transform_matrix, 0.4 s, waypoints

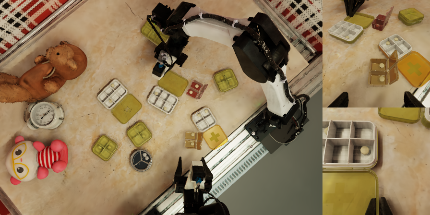R 365 -114 16, -23 63 -74, 95 33 -1, 8. L 79 12 82, 64 -57 -51, -67 -74 -2, 64. Camera 218 17 862, 7 -5 -100, -65 -76 0
right matrix: -0.235 0.945 -0.226 0.365 0.704 0.326 0.631 -0.114 0.670 -0.010 -0.742 0.016; gripper: 0.008
left matrix: 0.368 -0.671 0.644 0.079 -0.353 -0.741 -0.571 0.012 0.860 -0.017 -0.510 0.082; gripper: 0.064

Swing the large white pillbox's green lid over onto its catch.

right matrix: -0.230 0.945 -0.232 0.362 0.711 0.326 0.623 -0.116 0.665 -0.022 -0.747 0.010; gripper: 0.000
left matrix: 0.368 -0.671 0.644 0.079 -0.353 -0.741 -0.571 0.012 0.860 -0.017 -0.509 0.082; gripper: 0.065
